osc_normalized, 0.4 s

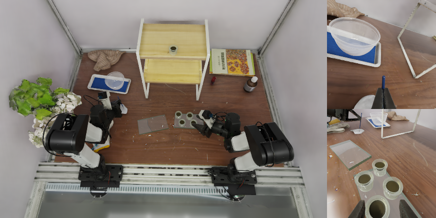R 247 -145 59, 49 81 -32, 86 -50 3, 46. L 349 256 64, 90 -26 -34, -15 -93 33, 2. Camera -146 -8 949, 46 3 -89, 2 -100 -2

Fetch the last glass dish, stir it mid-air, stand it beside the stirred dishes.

[0.048, 0.019, 0.336, -0.001, 0.004, -0.135, 0.01, 0.012, 0.090, 0.000, 0.002, 0.002, 0.069, 1.00]
